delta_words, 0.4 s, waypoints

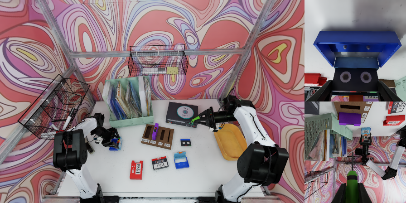R 218 575 422, -88 43 19, -20 2 -98, 15. L -260 790 416, 49 87 -1, 2 0 100, 65. Camera 843, -2 71 70, 100 3 0

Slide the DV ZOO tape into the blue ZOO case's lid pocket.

R right 0 tipaway 0 close 15 L left 1 down 3 near 4 tipnear 1 tipleft 1 open 21
